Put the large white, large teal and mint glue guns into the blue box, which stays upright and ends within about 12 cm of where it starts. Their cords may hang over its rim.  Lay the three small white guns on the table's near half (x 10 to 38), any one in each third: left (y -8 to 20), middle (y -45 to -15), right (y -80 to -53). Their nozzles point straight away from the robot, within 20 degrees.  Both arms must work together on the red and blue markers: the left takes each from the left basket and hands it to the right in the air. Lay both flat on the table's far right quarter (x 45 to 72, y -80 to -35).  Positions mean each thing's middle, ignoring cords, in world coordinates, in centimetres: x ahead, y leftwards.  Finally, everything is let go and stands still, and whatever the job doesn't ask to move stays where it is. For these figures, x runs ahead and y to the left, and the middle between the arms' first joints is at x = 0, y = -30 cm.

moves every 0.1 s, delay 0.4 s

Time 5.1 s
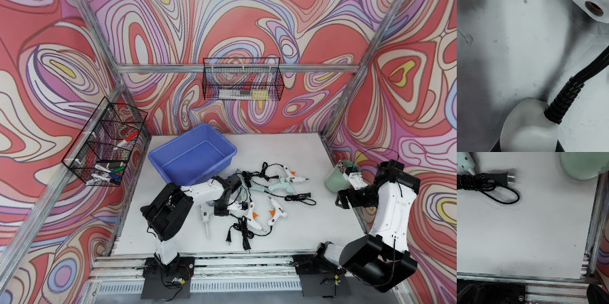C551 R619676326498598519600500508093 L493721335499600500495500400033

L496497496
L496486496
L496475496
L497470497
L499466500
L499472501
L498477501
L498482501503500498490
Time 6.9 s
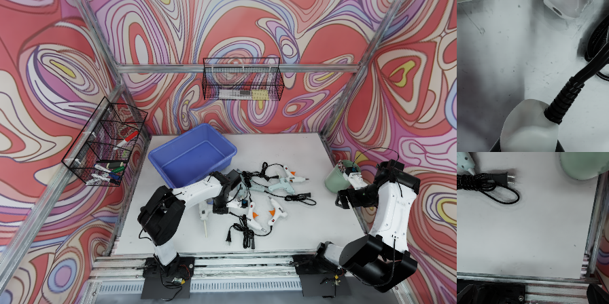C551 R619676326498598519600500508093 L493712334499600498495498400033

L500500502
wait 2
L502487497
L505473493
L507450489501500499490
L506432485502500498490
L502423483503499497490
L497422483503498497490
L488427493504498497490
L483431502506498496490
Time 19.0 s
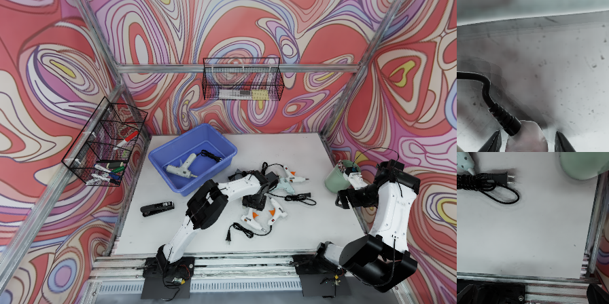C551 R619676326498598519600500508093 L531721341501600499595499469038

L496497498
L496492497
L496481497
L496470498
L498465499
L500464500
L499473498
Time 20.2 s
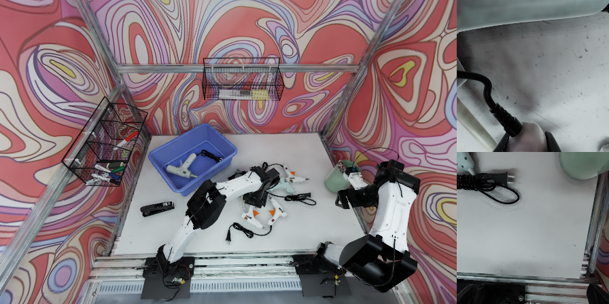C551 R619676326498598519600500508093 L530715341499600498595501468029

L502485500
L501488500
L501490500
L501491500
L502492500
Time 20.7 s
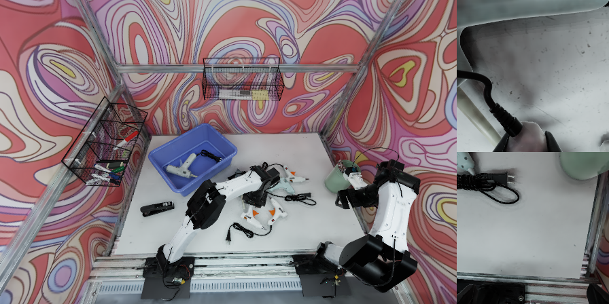C551 R619676326498598519600500508093 L530714341497600498595502468029

L502496500
hold
hold
hold
hold
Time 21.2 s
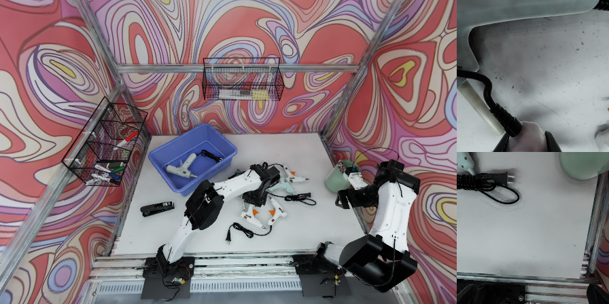C551 R619676326498598519600500508093 L530711341499600499595501468029

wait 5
L496487499500499498490
L491473498501499497490
L483448495503500496490
L475429493503500495490
L460426489503493495490
L449431487503486496490
L433457483502473498490
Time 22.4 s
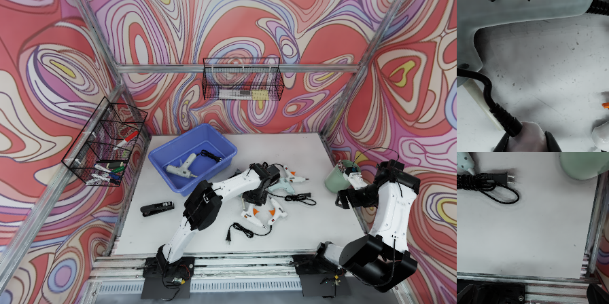C551 R619676326498598519600500508093 L530707341501600500595499468029

L421481479499462500490
L415502479498453501490
L418508485500448499490
L422509488502446497490
L424507490504445496490
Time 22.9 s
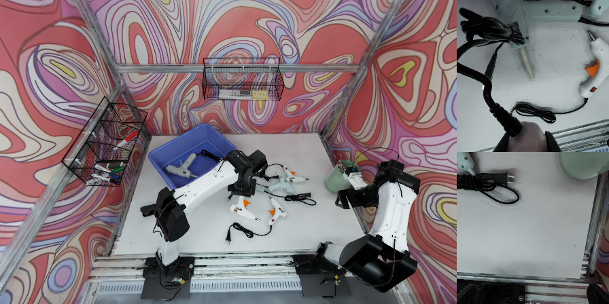C551 R619676326498598519600500508093 L513679337511599508598491481029

L425507490504445495490
L424508489504446495490
L423509488503447494490
L423509486502448494490
L424510484501450493490
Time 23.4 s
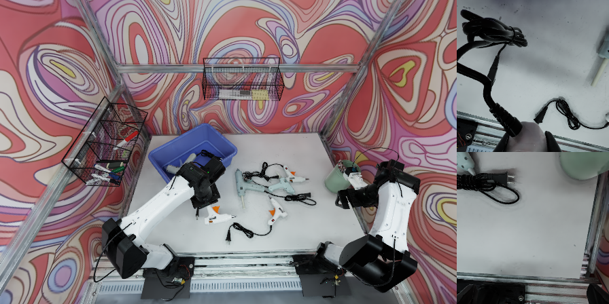C551 R619676326498598519600500508093 L481679329507599512592489537029

L427511481500453491490
L432518481498455489490
L437524482498458488490
L474540490493473490490
L506552499490485492490
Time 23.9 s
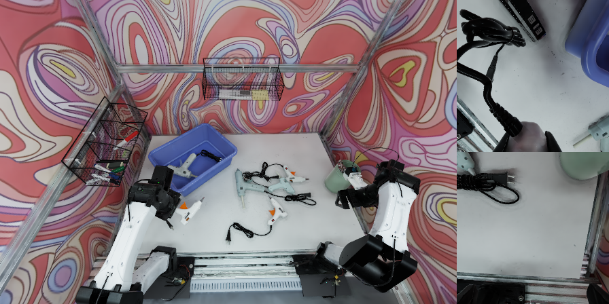C551 R619676326498598519600500508093 L442679324501597525533476591029

L531559508488496495490
L534558509487494498490
L531553509488491500490
L528551509489490501490
L519543508493489502490
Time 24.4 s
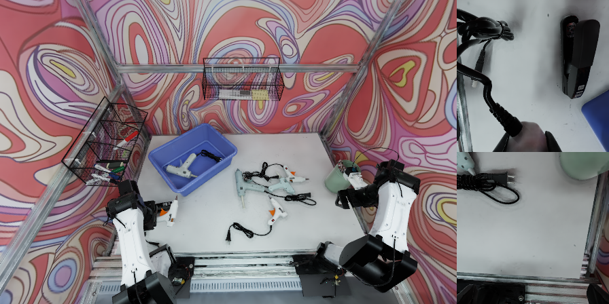C551 R619676326498598519600500508093 L427691317500599517488483598029

L513537506497490502490
L509532504500491501490
L508532501499493500490
L505525500499495500490
L503516500499496500490
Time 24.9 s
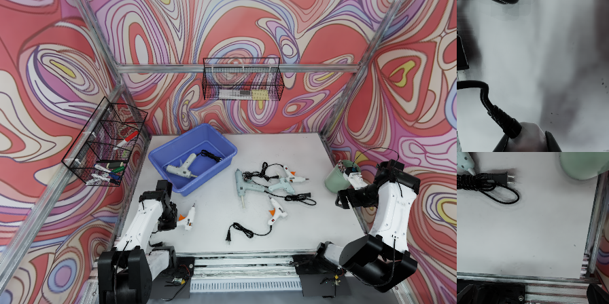C551 R619676326498598519600500508093 L440710319501600500488500599029

L501509499499497500524
L501508497498497500524
L501508495497498500520
L501508493496498500500
L501507493496499500500
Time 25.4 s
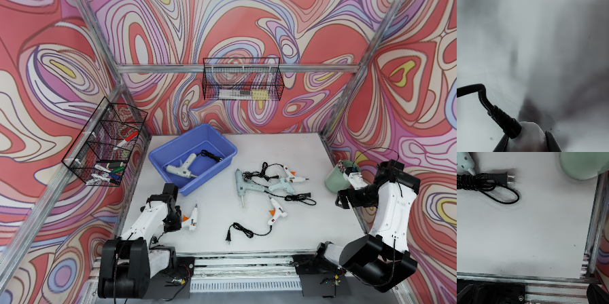C551 R619676326498598519600500508093 L442718320501600502483498599030

L500505494497499500500
L500502497
hold
hold
hold
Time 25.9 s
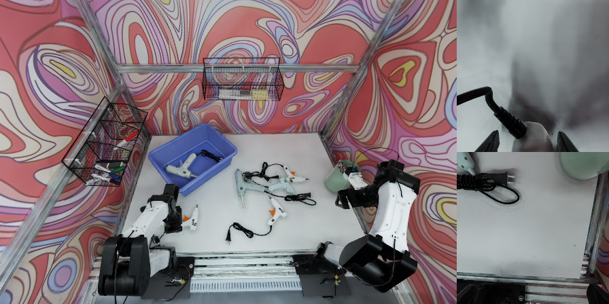C551 R619676326498598519600500508093 L442719320501600501482499598051

L500486500
L500472500
L503448502500503500500
L505429503501506500500
L520430506499523499507
L533439506496538499507
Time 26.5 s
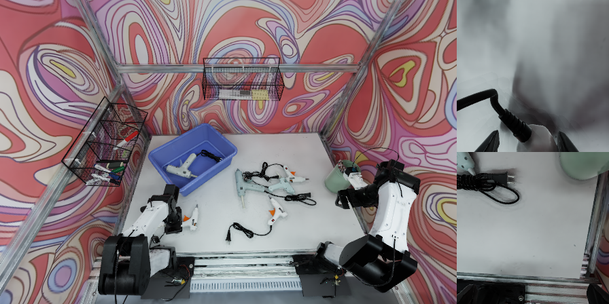C551 R619676326498598519600500508093 L442719319501600499481501598051

L543457507494552499500
L546468511494558498500
L546475515497561498500
L547478519499563497500
L548481521501564496500
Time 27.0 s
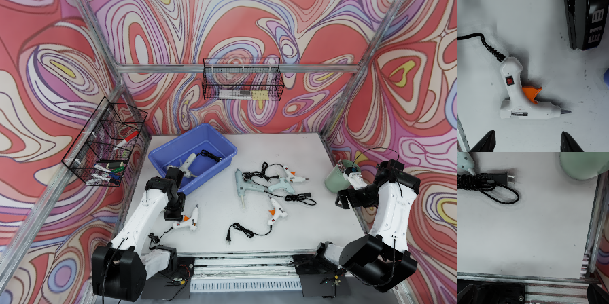C551 R619676326498598519600500508093 L450695327502600505506495600058

L548484523502565495500
L549488524503566495500
L550491525504566495500
L550494525505567494500
L550495526506567494500
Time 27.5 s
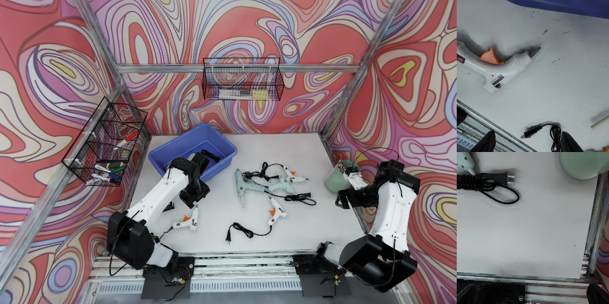C551 R619676326498598519600500508093 L471687336506600499573496568058

L550496526507568494500
L552497527507568493500
L552501526508568493500
L552505526508568493500
L551510525509568494500
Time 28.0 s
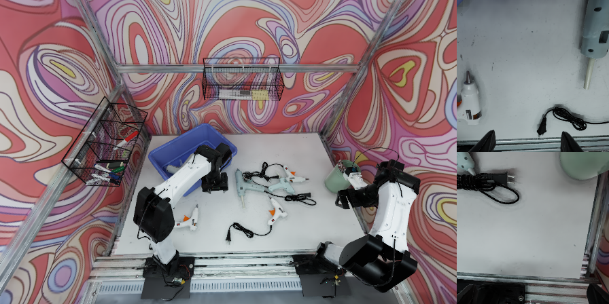C551 R619676326498598519600500508093 L492686346510600497599490496058

L552513526509569493500
L552516525510569493500
L552517525510569493500
L544514520509560494500
L536511514507552494500
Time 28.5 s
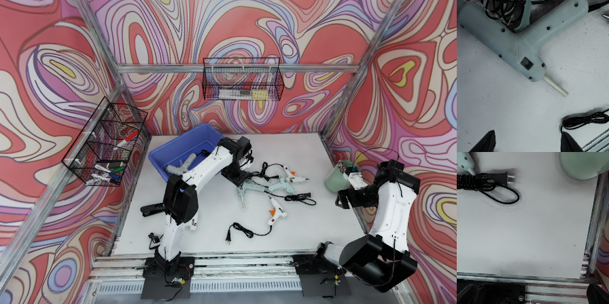C551 R619676326498598519600500508093 L512690357514599497565489425058

L519506503503536497500
L507501496500522498500
L498499489497513500500
L497498488496508500500
L499498491497505499500
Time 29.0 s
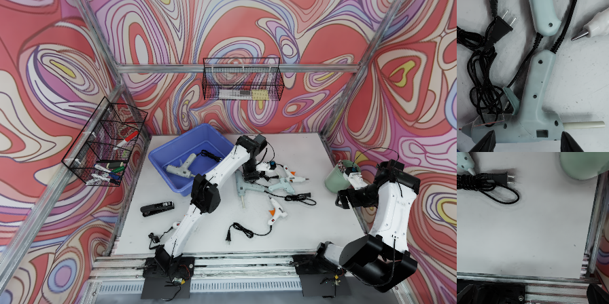C551 R619676326498598519600500508093 L531697369519598499500499400058

L500498492497504499500
L501495494498503498500
L503489499501502497500
L502489500501501497500
L500492499
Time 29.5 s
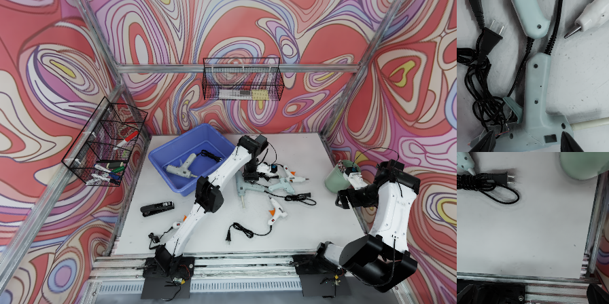C551 R619676326498598519600500508093 L531699368517598495487498401058

L497499497
L496501497
L496501497
L496501497
L496501497
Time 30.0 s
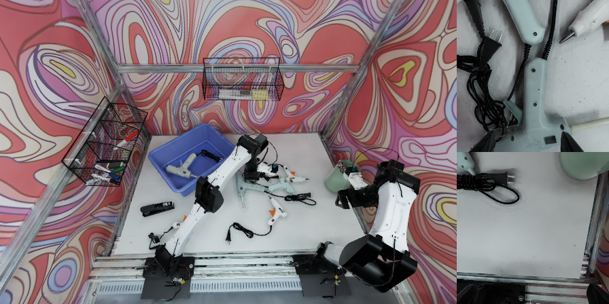C551 R619676326498598519600500508093 L533697368521598496484499401058

L496501497
L496501497
L496501497
L496501497
L496501497
L498509496
L499517495499499502500
L504526498
L519525512508498494500
L531522523514498489500
L534521526515498488500
L533516527515498488500
L531513527515499488500
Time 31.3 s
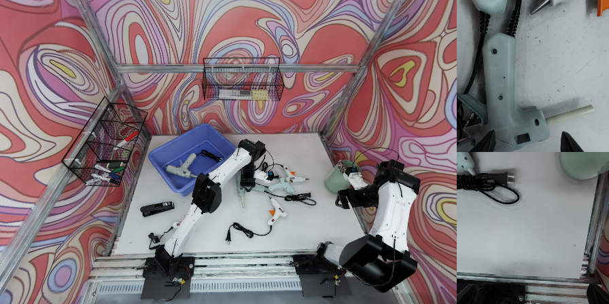C551 R620676326498598519600500508093 L526705360509598483485484402058

L527515525513499490485
L525516524512499491485
L523518521510499492491
L522520518509499493500
L523525518509500493500
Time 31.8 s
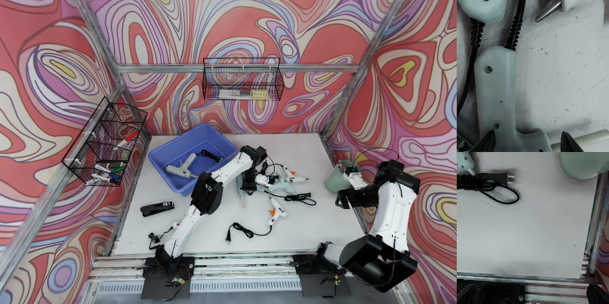C551 R620676326498598519600500508093 L529712360512598486486487402055

L524530518508500493500
L524533517508500493500
L524537516508500494500
L524538516507500494500
L525539516507500495500
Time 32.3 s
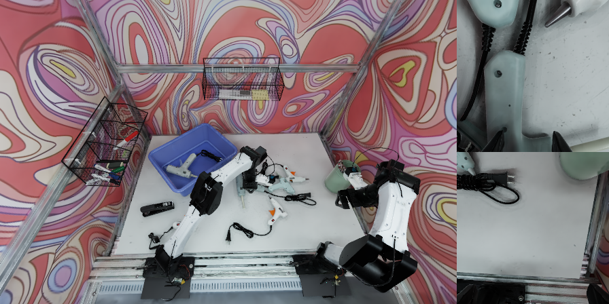C551 R620676326498598519600500508093 L530712361514598488486490401043

L524539516507500495500
L523539515506500495500
L521538515506500496500
L521538514505501496500
L520538514505501496500
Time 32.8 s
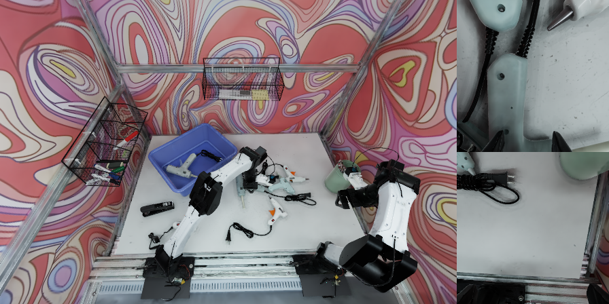C551 R620676326498598519600500508093 L531712361515598490487492401043

L520538514505501496500
L519538514505500496460
L519537514505500496460
L516537509503501497481
L512536504
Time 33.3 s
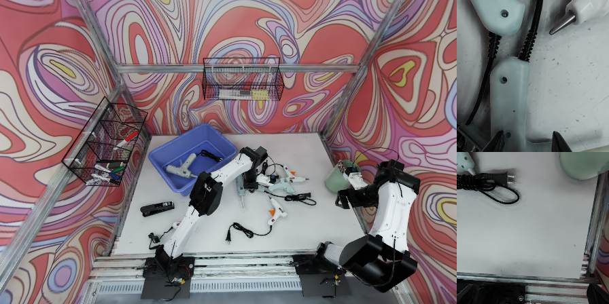C551 R620676326498598519600500508093 L531712362516598491487493401043

L512535504
L512535504
L511529503
L510523503
L507513503
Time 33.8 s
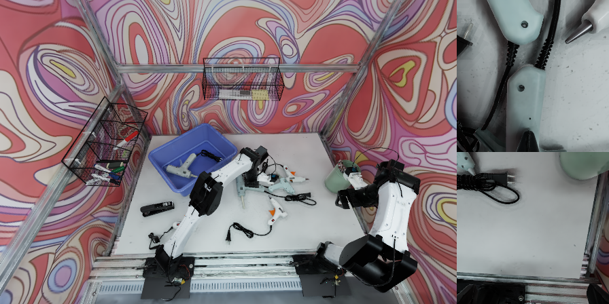C551 R620676326498598519600500508093 L533713365519598496487498401000

L505502503
L504496503
L503491503
L504491505
L508490510504500496500
L512487516507500493500
L515486519508500492500
L516486520509500492500
L516486520509500491500
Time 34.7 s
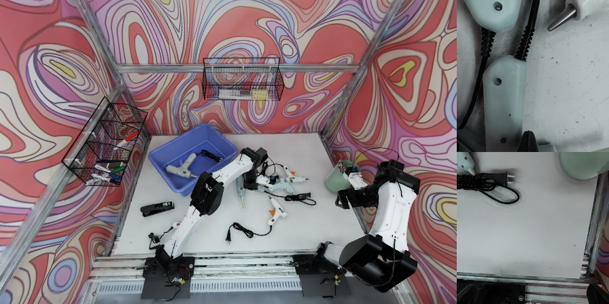C551 R620676326498598519600500508093 L530714361513599489487490401000

L514488518508500492500
L511491515507500493500
L509491512506500495500
L507492509505501496500
L504493505503501497500
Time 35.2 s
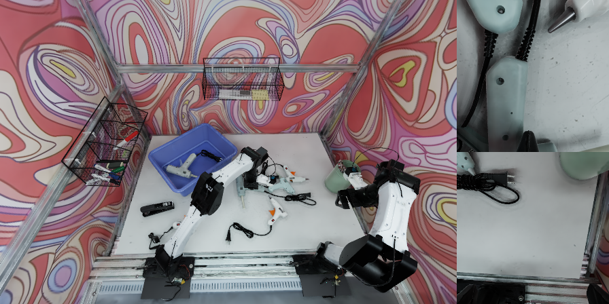C551 R620676326498598519600500508093 L531713362514598490487492401000

L502494503
L500495501
L500495499
L500496499
L500496499
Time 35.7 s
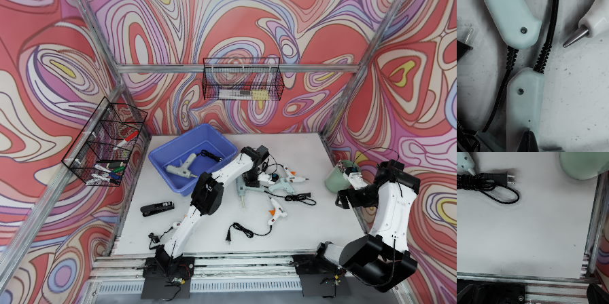C551 R620676326498598519600500508093 L534712365519598494486497401000

L499496500
L499496499
L500496499
L500496499
L499498499
L499499499
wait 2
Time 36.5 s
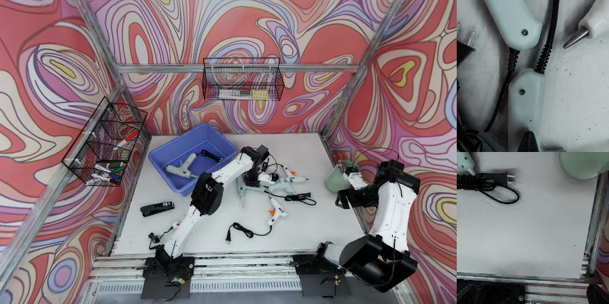C551 R620676326498598519600500508093 L534712365519598495485498401000

L499502499
L499502499
L499502499
L499502499
L499502499
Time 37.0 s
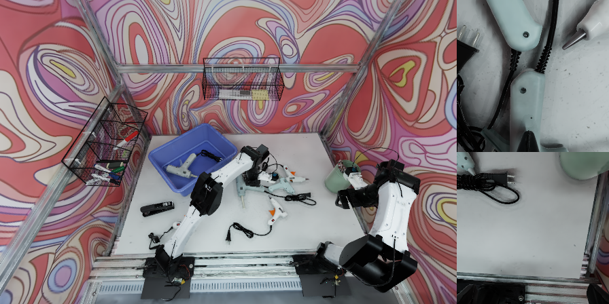C551 R620676326498598519600500508093 L535711365520598495485498401000

L499502499
L499502499500500501540
L499502500500499501540
L499502500500499501540
L499502500500499501519
L499502500500500501511
L499502500
L499502501
L499502501
L499502501
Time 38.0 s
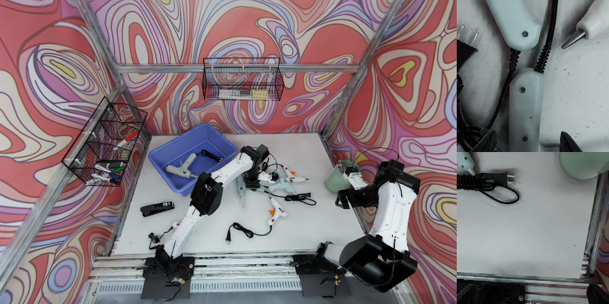C551 R620676326498598519600500508093 L534711365520598495485498401057

L501507501
L503513502
L504518502
L505523504
L504522503
L504519503
L502518501
L502517501
L501517500
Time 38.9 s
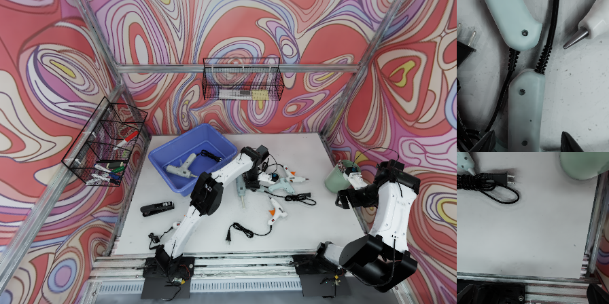C551 R620676326498598519600500508093 L535712365520598495485498401058

L501516500
L501515500
L501511499
L501506499
hold
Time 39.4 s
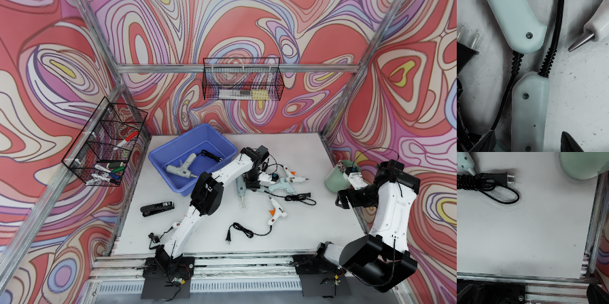C551 R620676326498598519600500508093 L535713365520598496485499401058

L501498500
L500497501
L500498500
L500498500
L500498500
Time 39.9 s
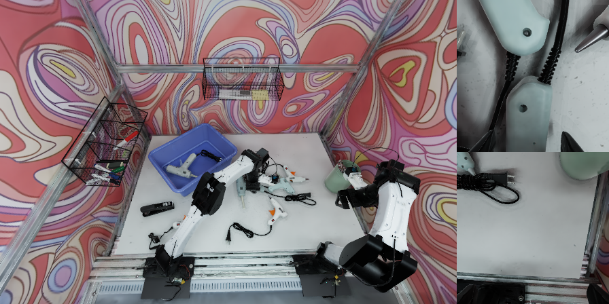C551 R620676326498598519600500508093 L535717365519598495485498401058

L500498500
L500498500
L500498500
L500498500
L500499500500500499484
L500500500500500499484
L501502500500500499492
L502504500
L503506501
L503509501
L504510500
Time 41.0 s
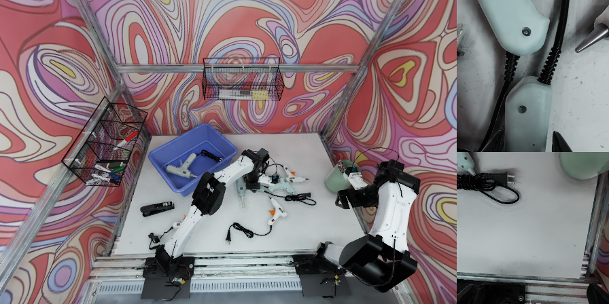C551 R620676326498598519600500508093 L535718365518598495486498401043

L504512500
L504511500
L504509500
L503508500
L502508499
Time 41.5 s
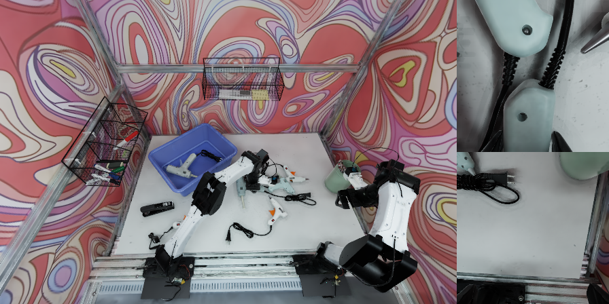C551 R620676326498598519600500508093 L535720365519598495486498401043

L501508498
L501508498
L501508498
L501507498
L501507498499500501460
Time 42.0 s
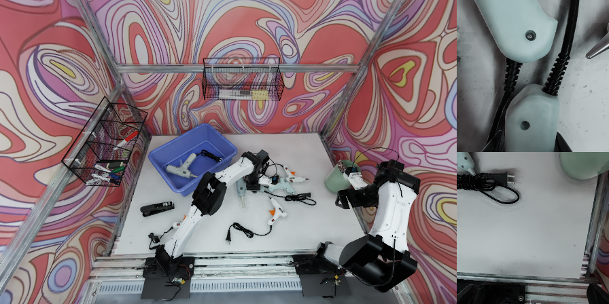C551 R620676326498598519600500508093 L536720366520598496486499401043

L500507498498500501460
L500507498498500501469
L500507497498500501469
L500506498498500501469
L499500498
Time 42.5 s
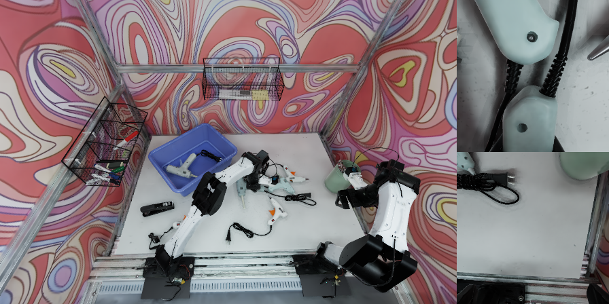C551 R620676326498598519600500508093 L536721366520598497486500401033

L497494497
L495483497
L493473497
L491467497
L491462498
L494464501
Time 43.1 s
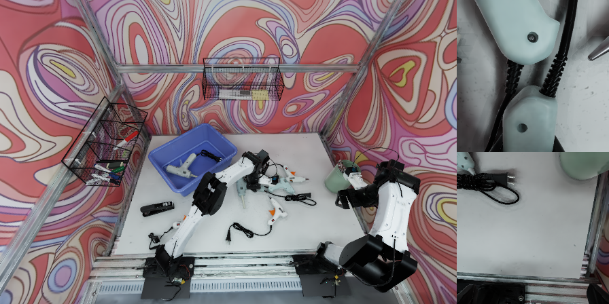C551 R620676326498598519600500508093 L536721366520598496486499401033

L497468503503500497490
L498471504503500497490
L499471505504500496490
L499471506504500496490
L500471506504500496490
